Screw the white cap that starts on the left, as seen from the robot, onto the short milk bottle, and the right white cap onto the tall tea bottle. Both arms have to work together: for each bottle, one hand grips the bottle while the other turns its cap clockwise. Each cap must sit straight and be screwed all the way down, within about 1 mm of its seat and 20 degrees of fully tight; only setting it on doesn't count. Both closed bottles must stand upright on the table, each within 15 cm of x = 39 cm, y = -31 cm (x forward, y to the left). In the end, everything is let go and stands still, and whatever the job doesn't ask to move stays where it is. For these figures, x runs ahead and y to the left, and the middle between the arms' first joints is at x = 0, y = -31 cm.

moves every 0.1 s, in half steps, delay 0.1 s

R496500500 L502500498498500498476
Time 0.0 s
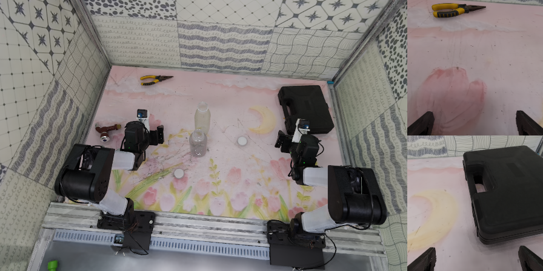C563 R592713363506547588600503491085 L445719372510556582600494492086

R492500499500498500500 L504498496498498496476
R476500496500490500500 L509496487491496491487
R457500492500484502500 L514490481488492483500
R429498486502472502500 L527484468479486472500
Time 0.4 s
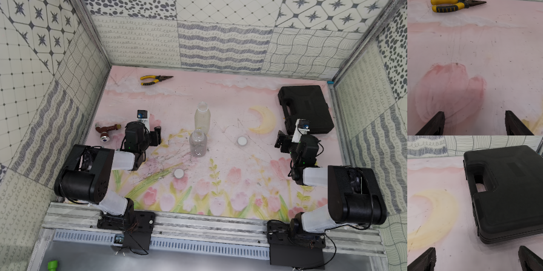C563 R591714362505547588600503492085 L446720371510559580599493493062

R408494484504464504500 L532486457471480464500
R390488481508456503500 L537488445459474461500
R380482480510452503500 L537490439452468458500
R370476479514446505500 L538496426444462461500
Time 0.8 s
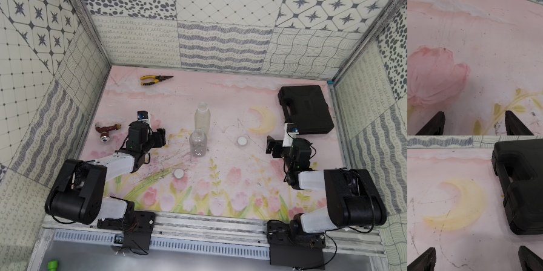C563 R577716359490549587599506509085 L453716364516566573597476501062

R366472477519444506500 L535506413436458461500
R357472474521440506500 L534512403429452468500
R351472469521438508500 L533514397425448472500
R346476463523434508500 L535514391420442481500
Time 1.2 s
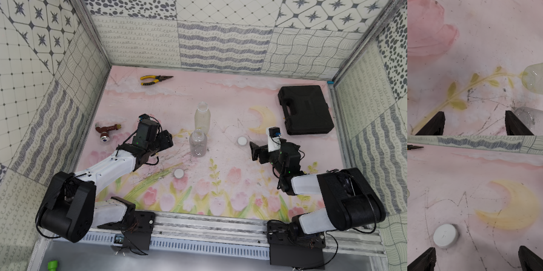C563 R557714355464544582593507537085 L462714353520581556589461524062

R344476459525434510500 L532516385419438489500
R346474455527434514500 L530520383418436501500
R344466455531434515500 L526522383419434511500
R360458462536440519500 L521516394427438520500
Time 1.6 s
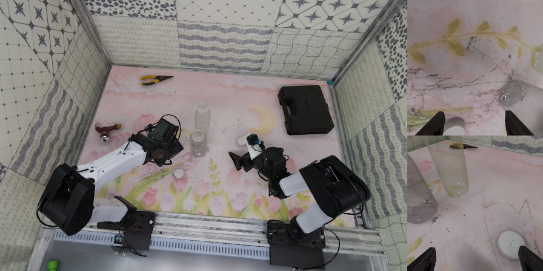C563 R534716347437538568575508565085 L472715338517595527577470556062

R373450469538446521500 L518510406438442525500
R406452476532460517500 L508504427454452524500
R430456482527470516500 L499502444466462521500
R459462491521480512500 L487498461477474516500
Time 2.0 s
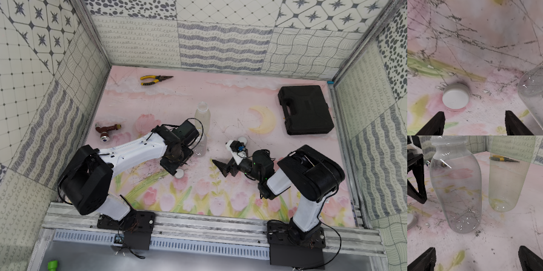C563 R517714342420527553556505583085 L479716328506600504564493576062

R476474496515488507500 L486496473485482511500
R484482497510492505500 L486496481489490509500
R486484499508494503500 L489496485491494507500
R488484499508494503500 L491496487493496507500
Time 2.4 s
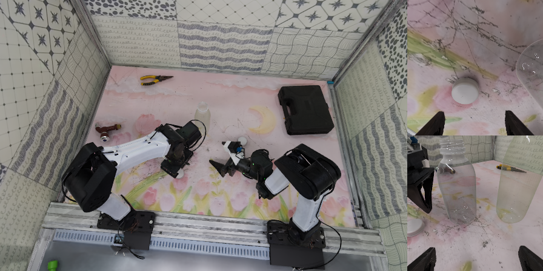C563 R514712341417522551552503585085 L479716325502600499558499582062

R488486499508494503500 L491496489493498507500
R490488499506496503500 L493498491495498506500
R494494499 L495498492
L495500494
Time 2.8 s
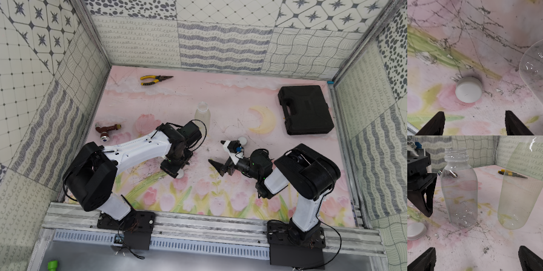C563 R513710341415519550551501586085 L478716324500600497556502582062

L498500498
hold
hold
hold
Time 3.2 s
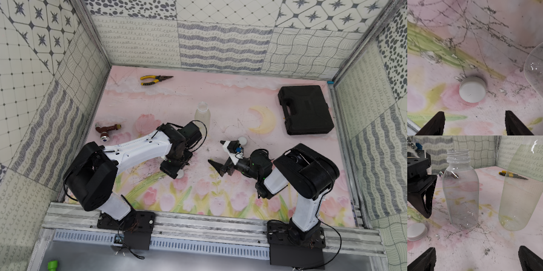C563 R512710341415519549550500586085 L478716324499600496556504583062

L500506500502500498492
L500510500502500498492
L502528496
L499546492
L499556490
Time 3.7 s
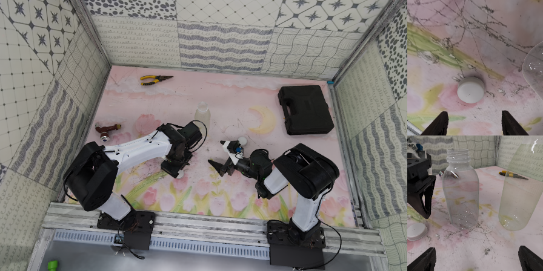C563 R512710341415519549550500586085 L478717324500600496556503583055

L501554494
L506544501
L506538503
L504530504
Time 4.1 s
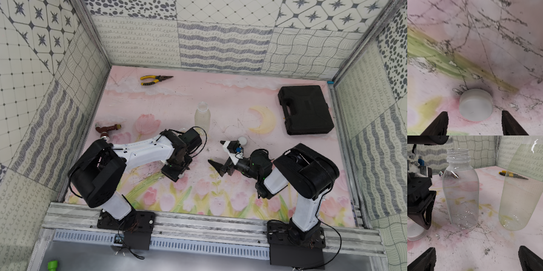C563 R512710341415519549550500586085 L478725322499600495556504583055

L502526500
L500518500
L498514498
L498512498
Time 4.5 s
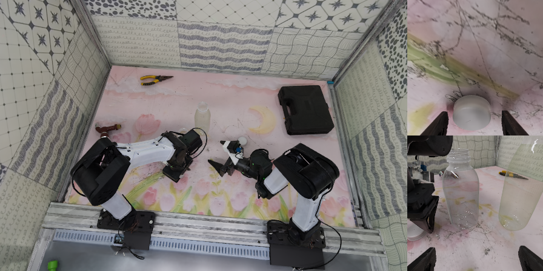C563 R512710341415519549550500586085 L478726323500600496556503583055

L496512496
L494510495
L494510495
L495508494
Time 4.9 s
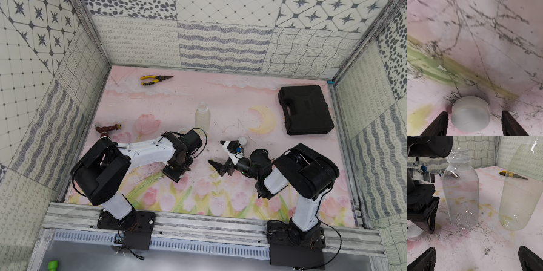C563 R512710341415519549550500586085 L478727323500600496556503583055

hold
hold
hold
hold
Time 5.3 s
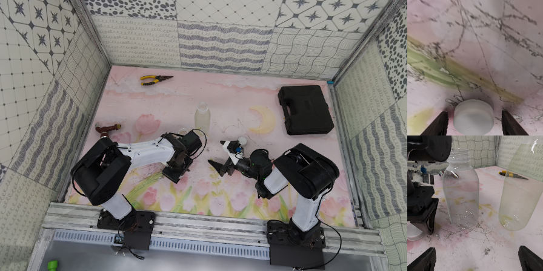C563 R512710341415519549550500586085 L478728322500600497556503583055

hold
L498500500498500502460
L498500500498500502460
L498500500500500502461
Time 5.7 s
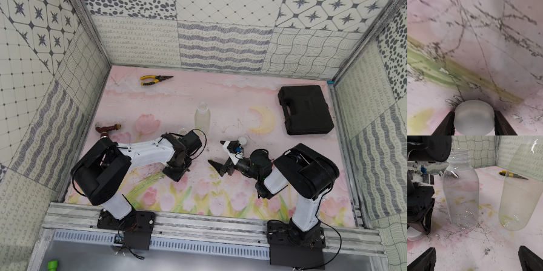C563 R512710341415519549550500586085 L478728322500600497556503583039

L500498500500500500461
L498498500500500500461
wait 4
L500496498
L500492498
L500476498
L498458498502498500490
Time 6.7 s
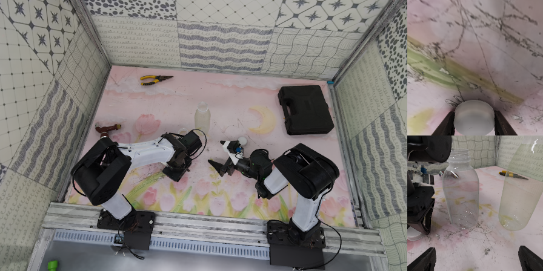C563 R512710341415519549550500586085 L478728322500600496556503583039

R492502501 L498426504506494495490
R486502503500504500500 L501400512511488491490
R454504506502510502500 L496378524511478487490
R427502512504518504500 L489370531511470487490
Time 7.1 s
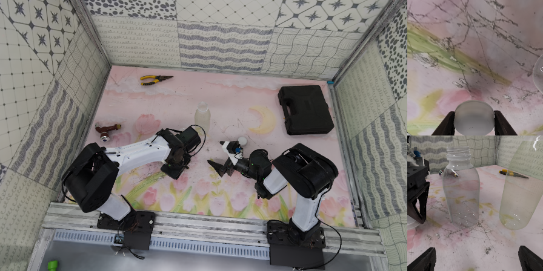C563 R511711341415520549551500586085 L478718323503600499554499584039

R403500520507526507500 L482368542507462485490
R400494529509534511500 L478370544505458484490
R415488543509534515500 L480372548502458480490
R430486554512532517500 L484376550502458478490
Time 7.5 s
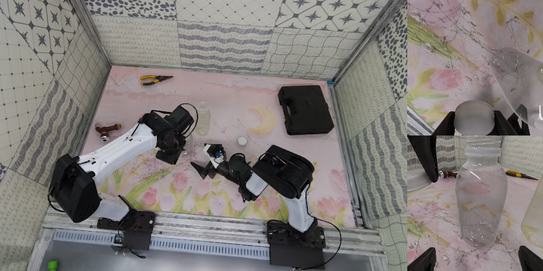C563 R491714341419518555556498583085 L476694333512599508535488593039

R449486563512524519500 L488390545502464478490
R455486564514518521500 L491406541500468480490
R462486549514510519500 L494438527497476486490
R469482537512506517500 L500460518495484488490
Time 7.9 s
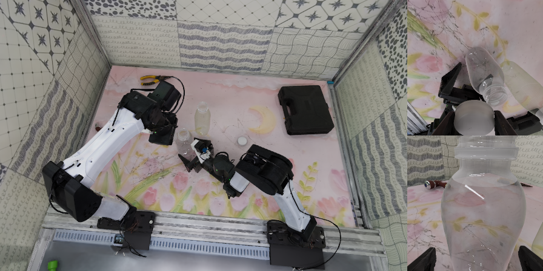C563 R484716349423511563563498577085 L474678341519597515518482597039

R484478521509504513500 L503480508497490492490
R493476511507502511500 L505488506497494494490
R499478506505502510500 L506492505499496494490
R498482504505502508500 L507492507501498494490
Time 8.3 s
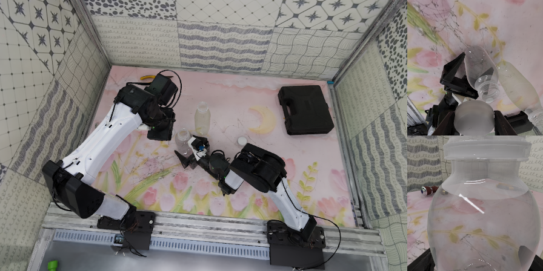C563 R481715352423506564564498577085 L474676342520597513513484598039

R498484504503502508500 L507492509503498494490
R498486504503502506500 L507492509503498494490
R498488504503502506500 L507492509504498496490
R498492504 L505492508
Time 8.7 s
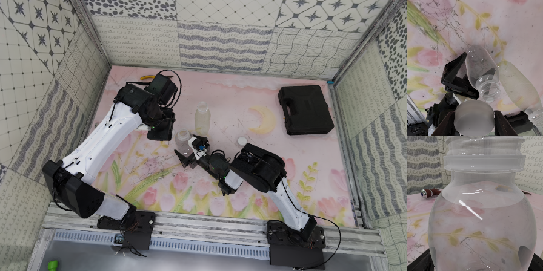C563 R481714352424504564564498576085 L474675342520597512512485598039

R500496502 L505494508
L503498506
L502500504
hold
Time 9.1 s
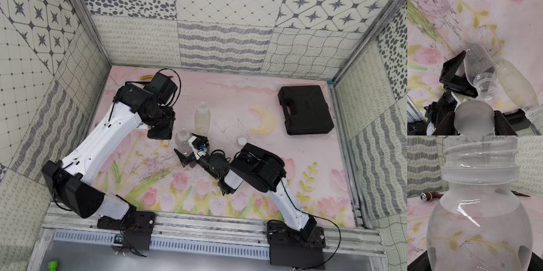C563 R481713353424502565565499576085 L474675342522597513511484598039

hold
hold
hold
hold
R502502498500500498460
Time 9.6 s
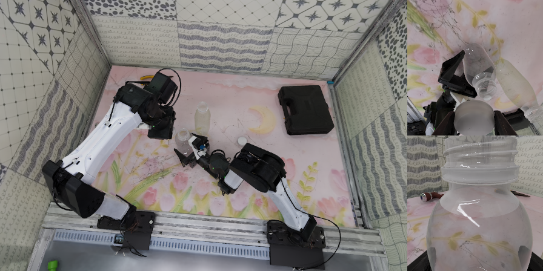C563 R481713353424502565565499576085 L474675343522597514511483598039

R502502498500500498460
R502502496500500498460
R502502498500500498460
R502502496500500498460
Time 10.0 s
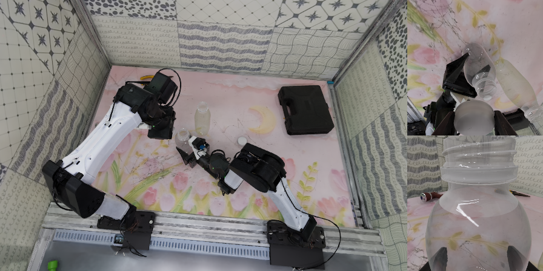C563 R481713353424502565565499576061 L474675343522597514511483598039

R502502496500500498460
R502502496
R502502496
hold
hold
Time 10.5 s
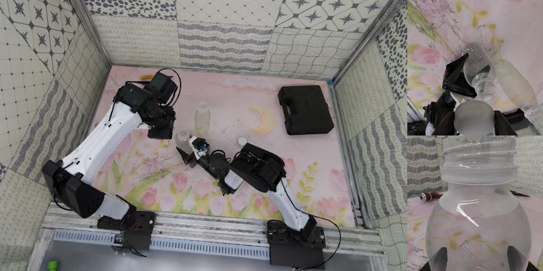C563 R481713353424502565565499576061 L474675343522597514511483598039

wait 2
R500500498
R500496498
R496484498504500498490 L500496500502500498490
R494474499510504495490 L502492500
R490462499519510488490 L502490500504502496490
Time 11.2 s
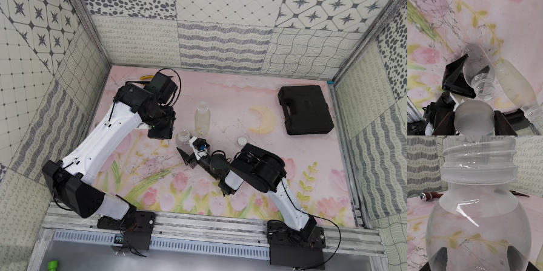C563 R481713352424502566566498576061 L474675343522597514511483598039

R488450497527514482490 L502486500504502496490
R490452499530518477490 L502494500
R494456503530522475490 L500502500
R501470506524520480490 L498512500500502500490
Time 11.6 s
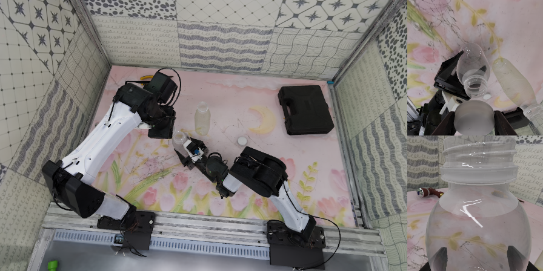C563 R479710350428504569568484572061 L475674343523596514511483598039

R503480510519518482490 L498522500498502502490
R503476514513512491490 L496526498
R501472514510508497490 L498526498
R499468512508506503490 L498520498
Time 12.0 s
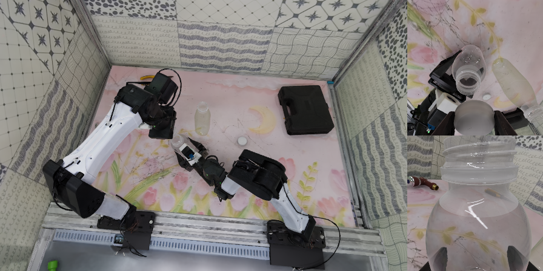C563 R480712349433507574570472566061 L475676343523596514511483598039

R497468510506504505490 L498514498
R497468508506502505490 L496512498
R495468508505502506490 L496512496
R495468508505502508490 L496508496
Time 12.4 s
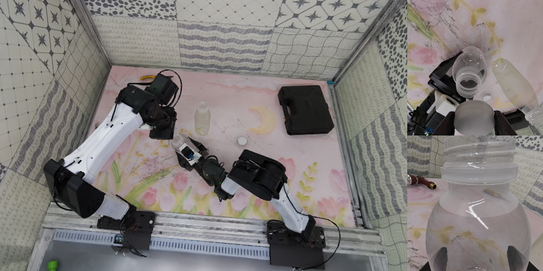C563 R480711350434507575570470565061 L475677344523596514511483598039

R495472508505502508490 L498504498
R496480504505500506490
R498492502
R500494500
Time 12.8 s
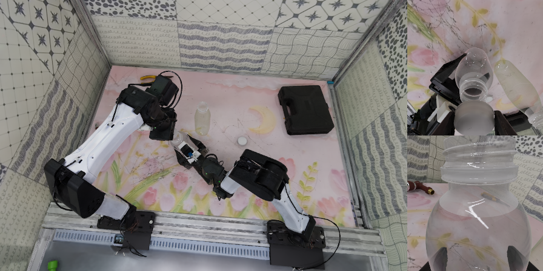C563 R479708351435505575571471564061 L475678343522597513512484598039

R500494500
R500494500
R500496500
hold
hold
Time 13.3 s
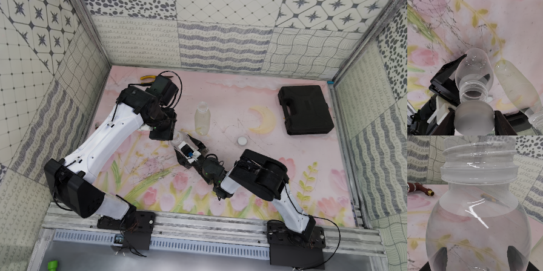C563 R479708351435504576572471563061 L475678343522597513512484598039

hold
hold
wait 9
L504506498500498500505
L508514497
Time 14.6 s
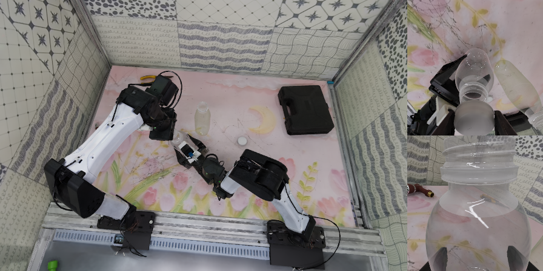C563 R479707351435503576572471563061 L475678343522597513512484598039

L510518499
L510516503
L512514505
L512514505
